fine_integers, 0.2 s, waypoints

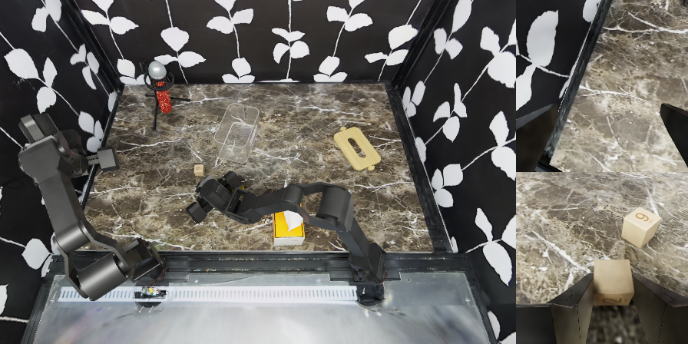R 243 173 28, 58 60 -56, 72 -70 0, 26. L 228 464 201, 41 28 -87, 34 -93 -14, 86. Camera -152 -13 859, 49 1 -87, 0 -100 -1
24334,17273,2789,-22939,-9685,-12157,2568,22798,46407,20050,-28037,-4514,-6769,8595

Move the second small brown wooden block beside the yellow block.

24393,17290,2734,-22971,-9729,-12119,4470,22771,46482,20020,-28054,-4517,-6804,8596
